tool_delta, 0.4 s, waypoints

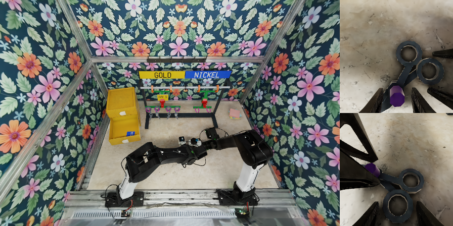R 136 869 393, -84 54 -1, 0 2 100, 53. L 81 852 354, -10 87 49, 99 1 17, 37. Camera 886, 0 77 63, 100 0 0

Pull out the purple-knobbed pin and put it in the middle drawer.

R499499499499500501497 L501500500500500500498
